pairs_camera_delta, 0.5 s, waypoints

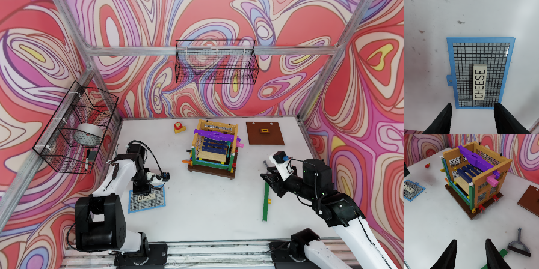R 238 142 715, -55 -18 81, 77 -49 41, 34. L -250 240 864, 0 60 80, 20 78 -59, 48. Camera 905, -1 -63 -77

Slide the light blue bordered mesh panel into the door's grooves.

R: position x=-1 y=+1 z=-1 rotation rx=-0.1 ry=-0.4 rz=-0.1 grip=-1 | L: position x=+1 y=+8 z=-4 rotation rx=-2.2 ry=+0.3 rz=+0.2 grip=+1
